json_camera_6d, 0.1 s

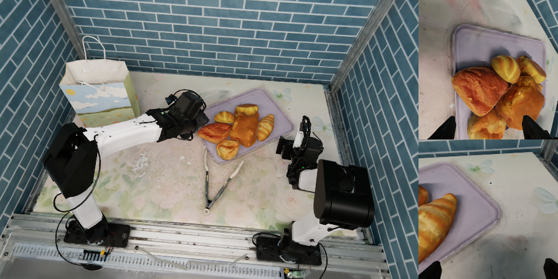R 320 4 966, 12 -51 85, 99 13 -6, 93. L -40 -61 912, 31 -12 94, 73 -61 -31, 64. Camera 884, 2 -53 -85
{"right": {"position": [0.320, 0.004, 0.966], "rotation": [0.082, -0.852, -0.517, 0.989, 0.135, -0.064], "gripper": 0.093}, "left": {"position": [-0.040, -0.061, 0.912], "rotation": [-0.614, -0.783, 0.101, 0.727, -0.611, -0.313], "gripper": 0.064}}

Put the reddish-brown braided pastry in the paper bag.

{"right": {"position": [0.320, 0.003, 0.966], "rotation": [0.082, -0.852, -0.518, 0.989, 0.135, -0.064], "gripper": 0.093}, "left": {"position": [-0.020, -0.042, 0.933], "rotation": [-0.784, -0.592, 0.186, 0.513, -0.786, -0.344], "gripper": 0.064}}
